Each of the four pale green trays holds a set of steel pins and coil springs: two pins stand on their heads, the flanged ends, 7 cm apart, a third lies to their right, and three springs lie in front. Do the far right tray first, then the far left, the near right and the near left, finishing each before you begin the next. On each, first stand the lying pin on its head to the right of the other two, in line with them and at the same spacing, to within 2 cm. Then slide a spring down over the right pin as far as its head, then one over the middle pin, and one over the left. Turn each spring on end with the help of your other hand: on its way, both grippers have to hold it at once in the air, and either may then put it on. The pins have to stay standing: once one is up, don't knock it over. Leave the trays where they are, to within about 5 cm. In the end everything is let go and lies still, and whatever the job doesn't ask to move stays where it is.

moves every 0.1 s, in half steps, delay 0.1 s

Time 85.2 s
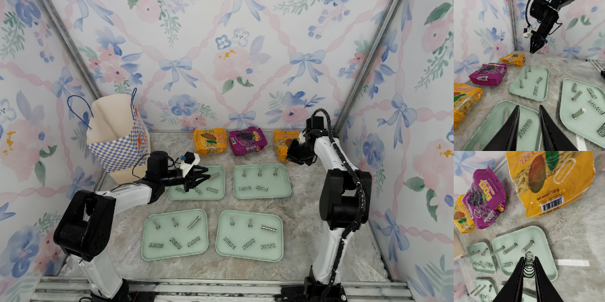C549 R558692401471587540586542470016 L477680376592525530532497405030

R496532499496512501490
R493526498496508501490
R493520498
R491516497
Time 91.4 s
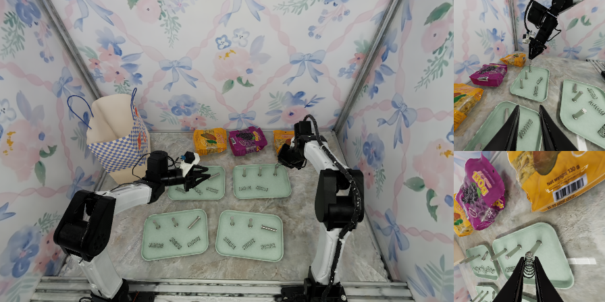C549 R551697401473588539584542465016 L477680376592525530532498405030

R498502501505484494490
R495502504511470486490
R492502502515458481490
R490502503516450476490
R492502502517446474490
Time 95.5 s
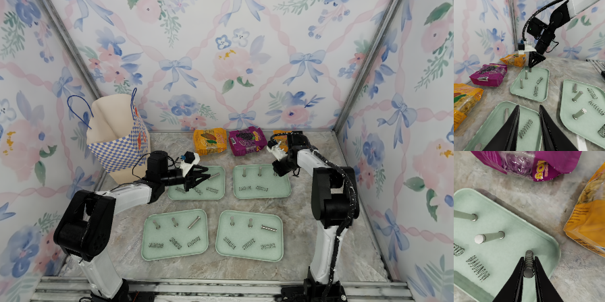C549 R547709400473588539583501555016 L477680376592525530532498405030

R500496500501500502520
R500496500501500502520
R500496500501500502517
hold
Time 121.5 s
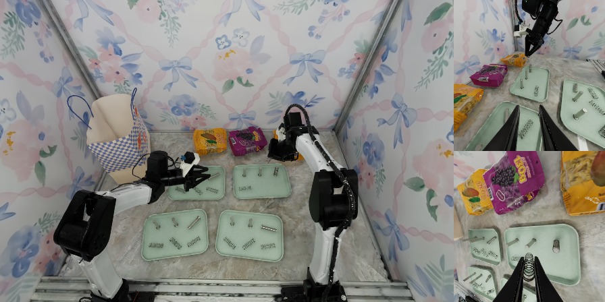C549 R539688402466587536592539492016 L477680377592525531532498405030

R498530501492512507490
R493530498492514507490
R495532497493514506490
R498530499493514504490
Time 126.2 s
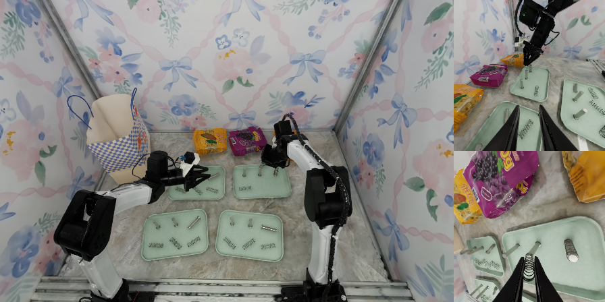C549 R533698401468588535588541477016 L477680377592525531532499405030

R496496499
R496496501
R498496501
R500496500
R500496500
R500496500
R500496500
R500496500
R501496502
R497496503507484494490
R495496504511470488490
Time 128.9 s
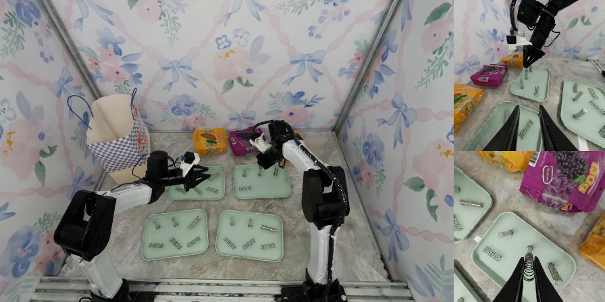C549 R529697401468588535577503564016 L477680377592525531532499405030

R501524496503494497490
R501530496
R499532498
R498536501
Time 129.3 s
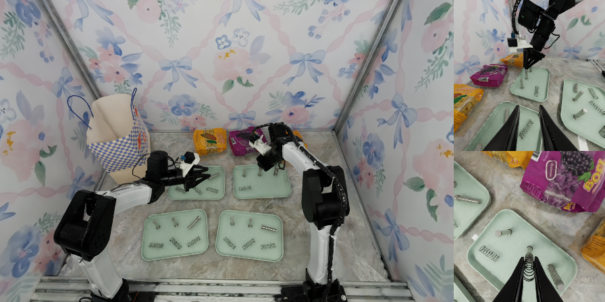C549 R529700400468588535576502565016 L477680377592525531532499405030

R498530501
R499532498
R499534498
R499536496
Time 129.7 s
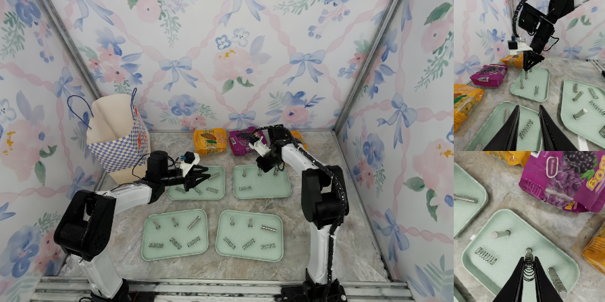C549 R529702401468588536576501565016 L477680377592525531532499405030

R499532496
R501532496
R499532496
R499536496
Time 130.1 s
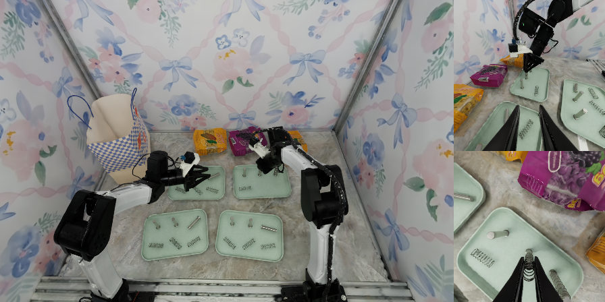C549 R529705401468588536576501565016 L477680377592525531532499405030

R499532496
R501526496
R501518496
R501516496
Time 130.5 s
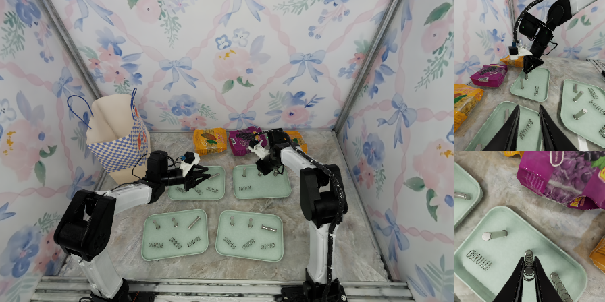C549 R529707401468588536576501565016 L477680377592525531532499405030

R501516496
R501516496
R501514496
R499510496
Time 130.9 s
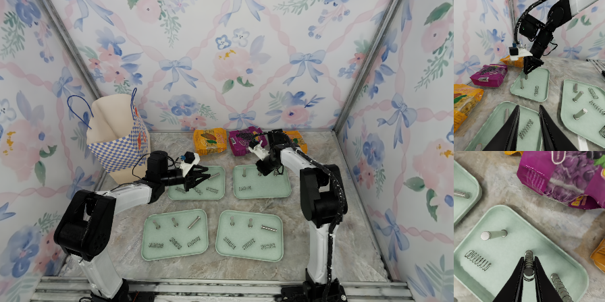C549 R529708401468588536575501566016 L477680377592525531532499405030

R499506498
hold
hold
R499502498498500501520
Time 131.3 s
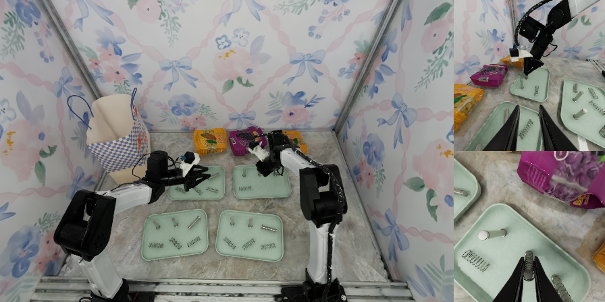C549 R529709400468588536575500566016 L477680377592525531532499405030

R499502498498500501520
R499500498499500502517
hold
hold
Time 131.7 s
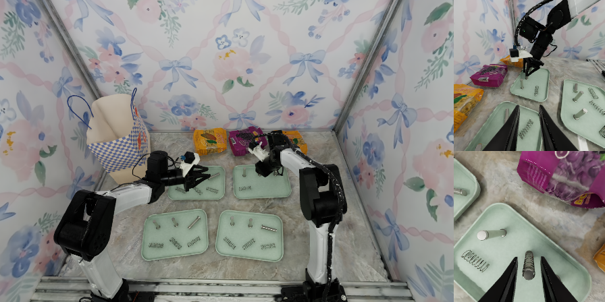C549 R529709400468588535575500566035 L477680377592525531532499405030

hold
hold
hold
hold
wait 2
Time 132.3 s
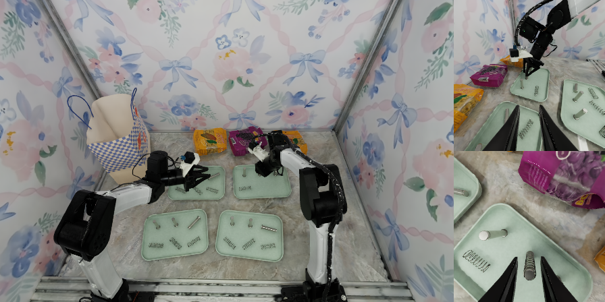C549 R529709400467588535575501566035 L477680377592525531532499405030

hold
R502478499 L500500500542512515500
R502456499 L500500500586522530500
R500434500501494498500 L499500498621532543500
R497412505504488499500 L499502498640536548500
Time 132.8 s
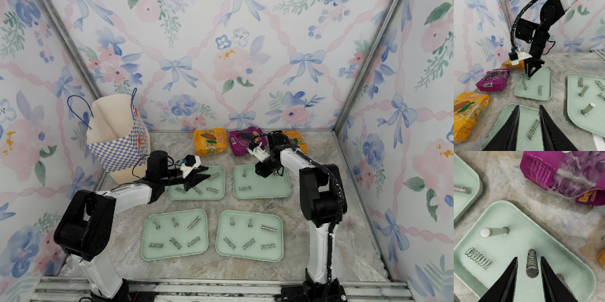C549 R529709399468589533575503567035 L477680377592524531526521406030

R491406498506472498500 L499502498649538551500
R487412485503458497500 L499502498654540554500
R479428466501450496500 L499502498657540555500
R476442455501444496500 L499502498657540555500
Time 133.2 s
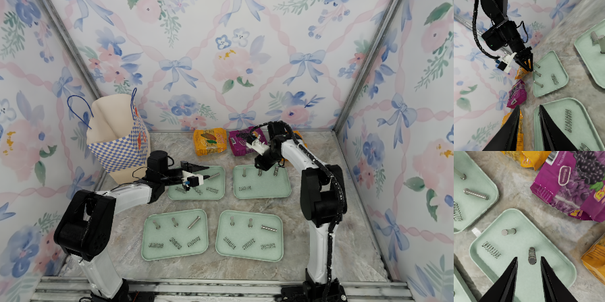C549 R527698400464588530566501575035 L476680377592525531498580440030

R470466442498442494500 L499502498612530539500
R467476439496442495500 L499502498570518525500
R461480439499440496500 L499502498535510512500
R455482440501438496500 L499502498517506507500
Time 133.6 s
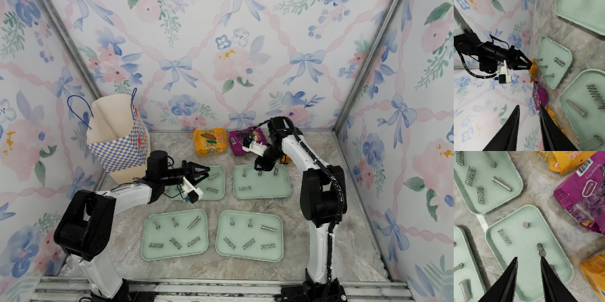C549 R524694393460590519545501589035 L476680377592525531477597490030

R456496442501438496500 L499504498509504503500
R459506446499438496500 L499504498
R468518457499442498500 L501506496
R478528467499448498500 L501504496
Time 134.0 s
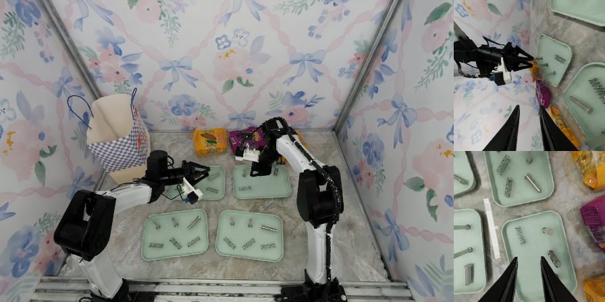C549 R518694385458591507517501598035 L476680378592525531475597498030

R484528475499456498500 L501504496
R487516483499468498500 L501504496
R488510487500476500500 L501504496
R489508491500482500500 L501504498
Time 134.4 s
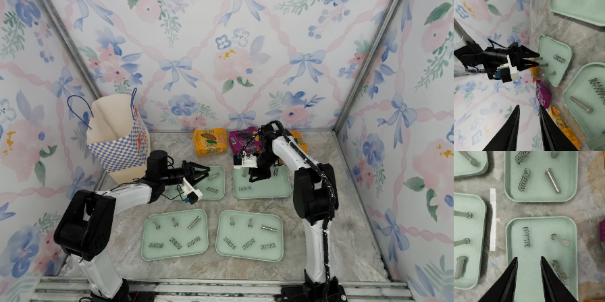C549 R517699383459591498499501600035 L476679377592525531475597498030

R489510493498484501500 L499504498
R489514493498486501500 L499504498
R489516493496486501500 L499504498
R489514493498488501500
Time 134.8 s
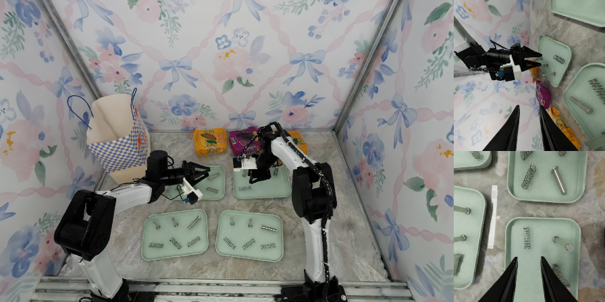C549 R517702382459591496493501600035 L476680377592525531475597498030

R489508493498490501500
R490502495498492501500
R490500495498494501500
R490500495498494501500
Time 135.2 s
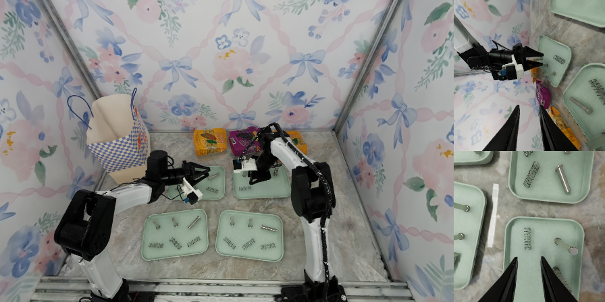C549 R517703382459591495490501600035 L476680377592525531475597498030

R490498495
R490498495
R492498494
R494496495
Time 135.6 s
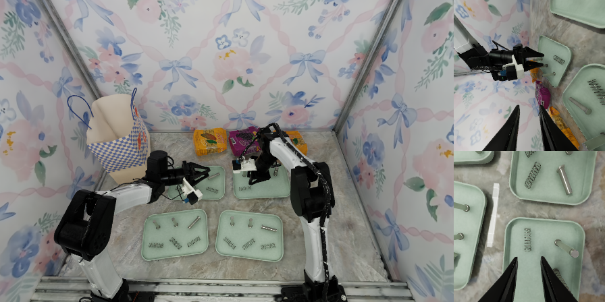C549 R516703382459591494489501599035 L476680377592525531475597497030

R499498496
hold
hold
hold
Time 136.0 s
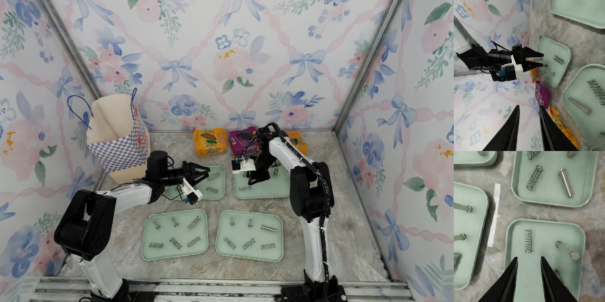C549 R516703382459591493488502599035 L476680377592525531475597497030

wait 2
R498522501500500500495
R496538499500500500495
R495550497
R497544497
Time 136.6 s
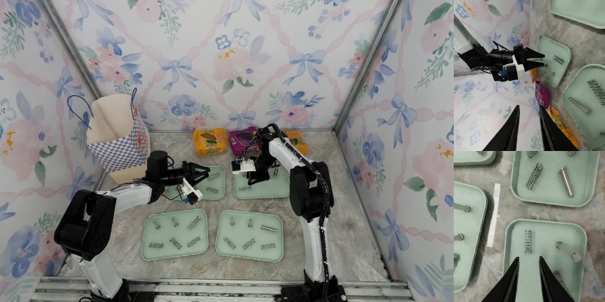C549 R516705382459591493487502599030 L476680377592525531475597497030

R496538499
R497530503
R498532501
R498532501
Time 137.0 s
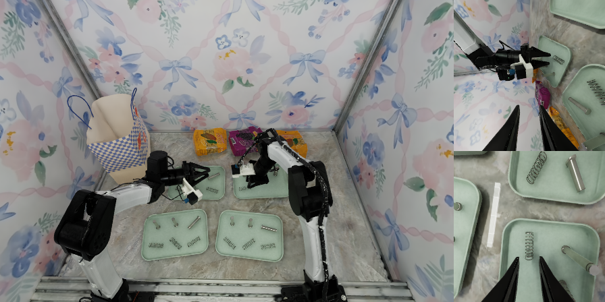C549 R515710381459591493487502599030 L476680377592525531475597497030

R498532499
R498530499
R499528498
R499526498
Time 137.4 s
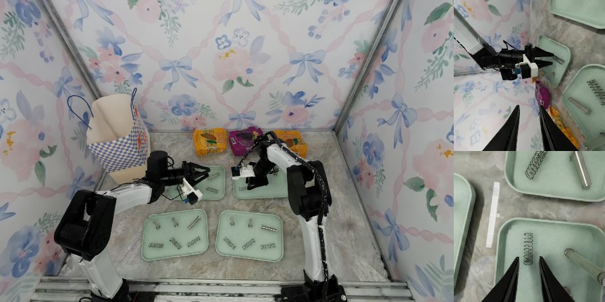C549 R515713381459591493487502599030 L476680377592525531475597497030

R499520496
R499516496
R499512496
R501510496
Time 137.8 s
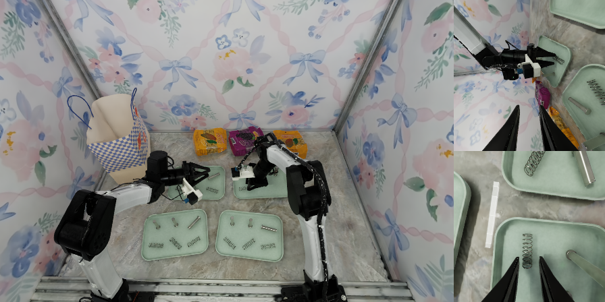C549 R515715382459591493487501599030 L476680377592525531475597497030

R500510494
R500512494
R501508496
R499504498
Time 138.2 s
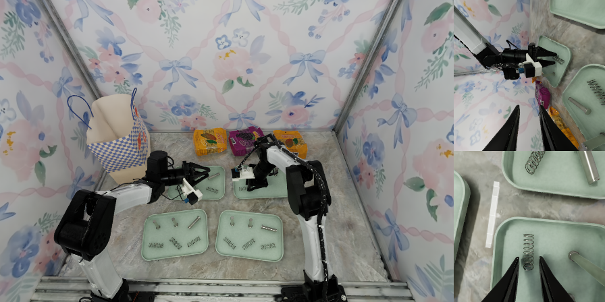C549 R515716381459591493487502599030 L476680377592525531475597497030

hold
hold
hold
hold
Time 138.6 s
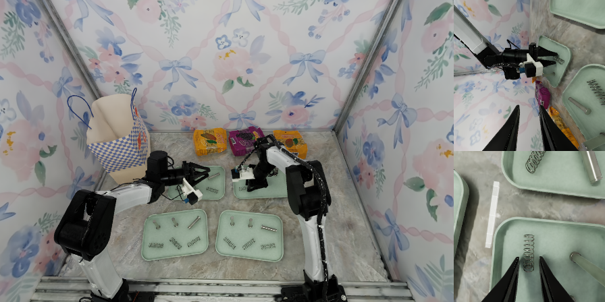C549 R515716381459591493487502599030 L476680377592525531475597497030

hold
R500498500500502500469
R500498500500500500469
R500498500500500500485
R501498502500500500484
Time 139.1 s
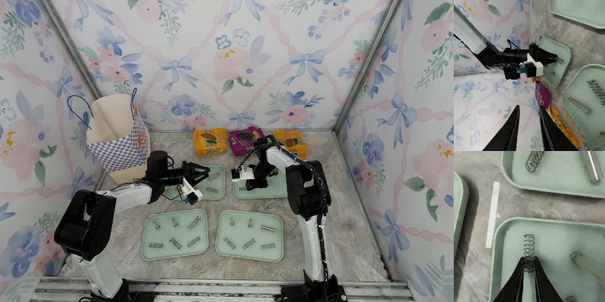C549 R515716381459591493487502599016 L476680377592525531475597497030

R501498502500500500484
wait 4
R500472500
R500446500
R499428502501502502490
R501418502501504502490
R499416498497520505490
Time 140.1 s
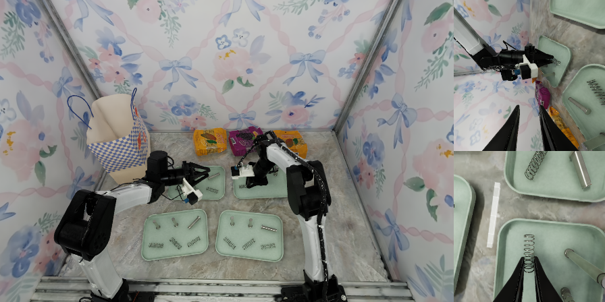C549 R515712382459591492488503599016 L476680377592525531475597497030

R498414494494536508490
R494412495493548511490
R493414496493554512490
R488424493489558512490
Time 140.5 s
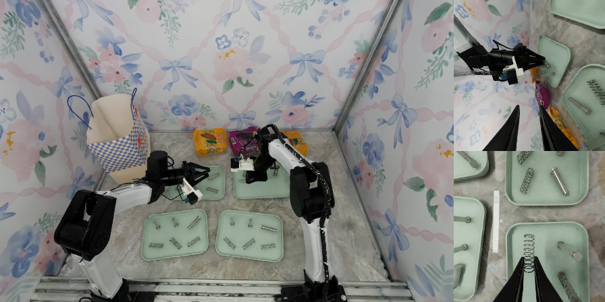C549 R514702381456590496503506600016 L476680377592525531475597497030

R483432493489558512490
R474438495489560514490
R465438496491558513490
R459440496494560514490
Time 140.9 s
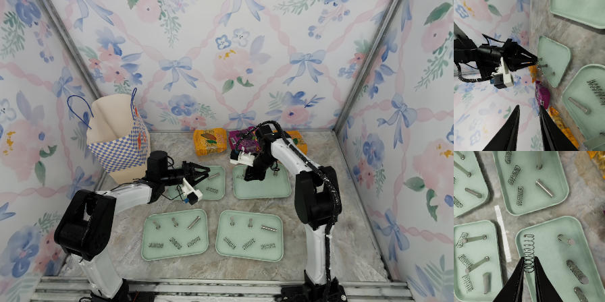C549 R512695379453588501530515594016 L476680377592525531475597497030

R458440500496560514490
R458446498496562514490
R457450504498562513490
R460454506497564511490 L516500504503500495506
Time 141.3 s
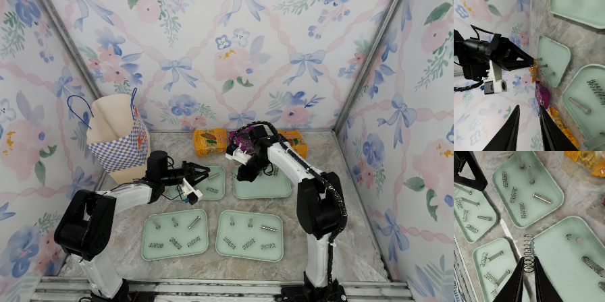C549 R504689376450586507552523582016 L476680377592525531475597497030

R461454510499564511490 L531502505505500488506
R462454512499566511490 L547502511506498484509
R462452513501566510490 L558498514507498481506
R479458519504550507490 L560488518509498481506
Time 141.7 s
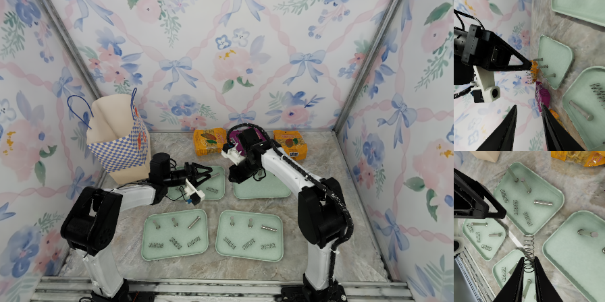C549 R497686373451586514571531563016 L479683378593521530479598497039

R494464523508534506490 L552478522511496482500
R508470527511522503490 L539470524512496486500
R510472526515514502490 L535460525514496490500
R509470524517510501490 L530460522512496492500
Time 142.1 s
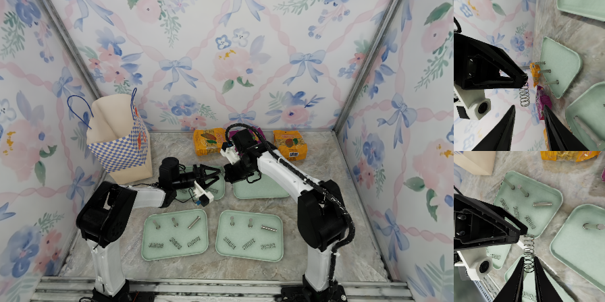C549 R494685372452586518579534550016 L486686379594516530484599497043

R509470522517508501490 L531466520508496493500
R506474519515506502490 L528476517507496496500
R504482513511504501490 L525480515505496496500
R502494508 L525478515505498496500
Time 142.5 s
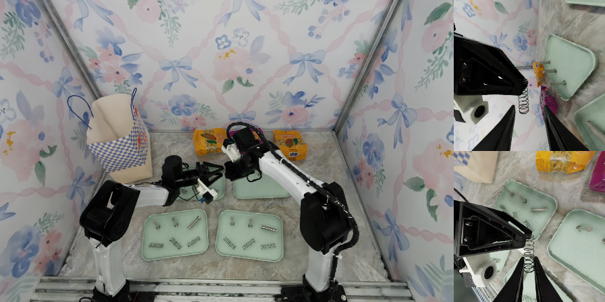C549 R494682375452584525581531550016 L489683381594514531486599499043

R501502504 L525478515
L522480512
L517482509
L513484509
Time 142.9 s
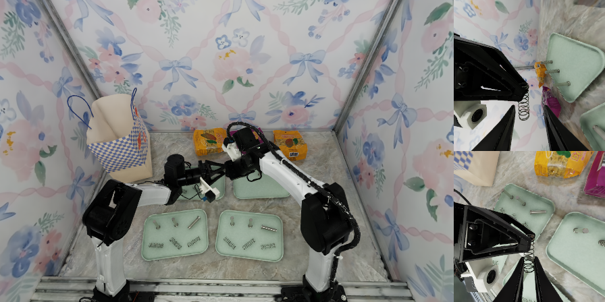C549 R495681375453584527581530550016 L491683382594513531486599501043

L511484509
L511484509
L511486507
L510488505
L505494503
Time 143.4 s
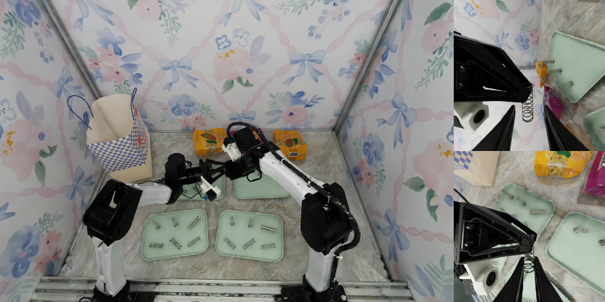C549 R495681375453584527581530550016 L492681383594512532487599501043

L502498501
hold
hold
hold
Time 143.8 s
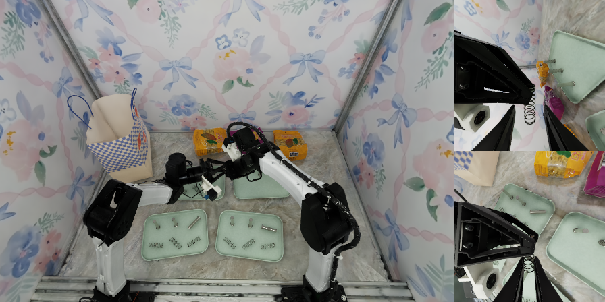C549 R495681375453584527581530550016 L493681383594512532487599501043

L500500500500500500460
L500500500500500500460
L500500500500500500478
L500500500500500500484
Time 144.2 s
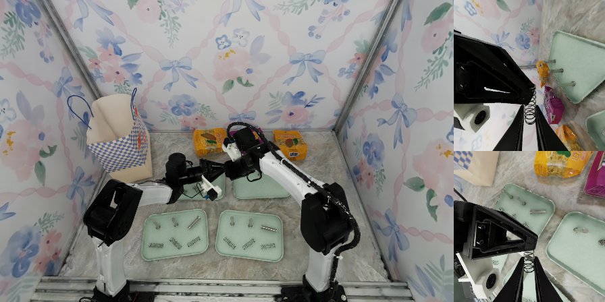C549 R495681375453584527581530550016 L493681383594511532487599501017

L500500500500500500484
L500500500500500500484
R499502498498500501517
R500500500498500501517
R500500500498500501515
hold
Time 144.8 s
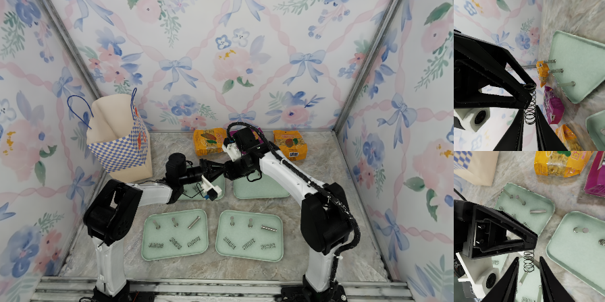C549 R495681375453584526581530549031 L493681383594511532487599501017

hold
hold
R499490502 L500500500463496488490
R500480506 L500500500425492474490
R498470513 L500500500395488465490
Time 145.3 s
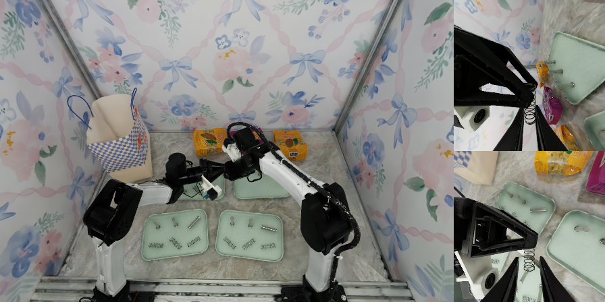C549 R495681375453584525581531549032 L493681383594512532490599494017

R497462524 L500500500379488459490
R497470530 L500500500372486457490
R497488530 L500500500377488458490
R498504521 L500500500404490466490
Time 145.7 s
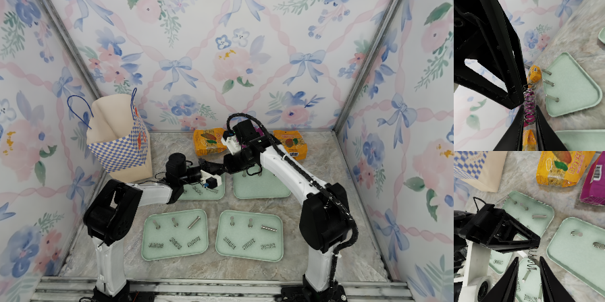C549 R494674378451583528581531550032 L493681383594512532510581443017

R497510518 L499498498411492468490
R497510518 L499498498418492470490
R496508522 L500498500418492470490
R498506520 L499498498439494479490
